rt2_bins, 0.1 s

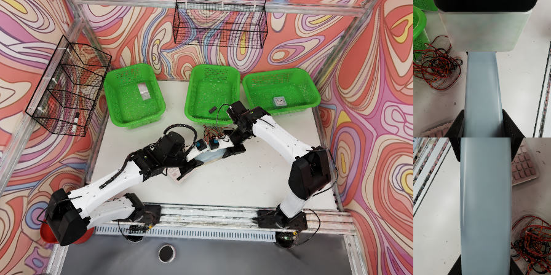R 238 -46 153, -22 47 -86, 91 42 0, 36. L 193 50 176, 30 -67 -67, -91 -41 1, 34. Camera -117 13 963, 46 1 -89, 4 -100 1

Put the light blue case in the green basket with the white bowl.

0 128 128 128 128 128 128 44 127 129 126 129 129 128 255
